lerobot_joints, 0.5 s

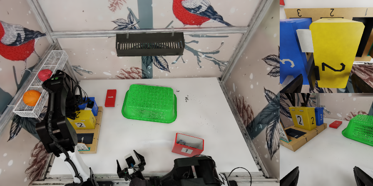R joints 93 120 49 55 62 14, 130 134 88, 86 49 -16, 49 -87 0, 90. L joints 18 110 107 -83 -3 107, 355 426 172, 4 8 -100, -100 -1 -4, 81. Camera -109 48 894, 63 2 -78, 0 -100 -3
{"right_j1.pos": 92.8, "right_j2.pos": 120.4, "right_j3.pos": 49.0, "right_j4.pos": 55.5, "right_j5.pos": 61.5, "right_j6.pos": 13.8, "right_grip.pos": 99, "left_j1.pos": 17.5, "left_j2.pos": 109.6, "left_j3.pos": 106.7, "left_j4.pos": -82.6, "left_j5.pos": -2.7, "left_j6.pos": 107.4, "left_grip.pos": 89}

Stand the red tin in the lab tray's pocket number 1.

{"right_j1.pos": 92.8, "right_j2.pos": 120.4, "right_j3.pos": 49.0, "right_j4.pos": 55.5, "right_j5.pos": 61.5, "right_j6.pos": 13.8, "right_grip.pos": 100, "left_j1.pos": -0.3, "left_j2.pos": 99.2, "left_j3.pos": 104.4, "left_j4.pos": -92.3, "left_j5.pos": 3.6, "left_j6.pos": 93.5, "left_grip.pos": 89}
